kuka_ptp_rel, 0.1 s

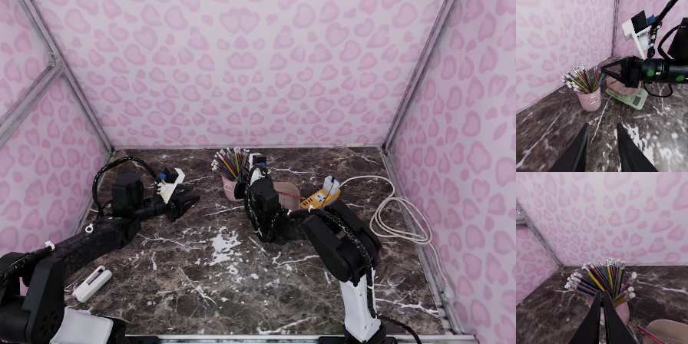R joints 37 114 58 51 15 17, 465 -5 184, 92 37 -9, 33 -90 -29, 5. L joints -8 82 41 16 43 18, 368 137 193, 56 -77 -31, -81 -59 0, 38. Camera -132 -66 886, 64 2 -76, 1 -100 -2

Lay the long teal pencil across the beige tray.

R: PTP_REL {A1 -0.07, A2 -0.69, A3 -0.06, A4 -0.66, A5 -0.09, A6 -0.01}
R: GRIP(0.0)
L: GRIP(38.3)
